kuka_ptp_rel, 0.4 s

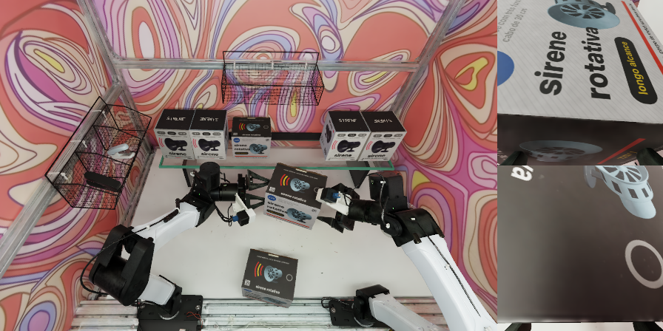R joints 14 54 62 -51 -32 -53, 227 -156 275, 47 66 -58, 88 -31 36, 73. L joints -27 81 47 25 60 89, 274 11 267, 8 -99 -7, -16 6 -99, 77. Camera -155 54 881, 66 2 -75, 3 -100 0

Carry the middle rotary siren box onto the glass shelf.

R: PTP_REL {A1 -5.18, A2 13.53, A3 11.36, A4 -3.60, A5 -4.43, A6 -7.80}
L: PTP_REL {A1 -2.05, A2 6.79, A3 8.01, A4 -0.40, A5 -8.90, A6 -0.42}
L: GRIP(78.1)
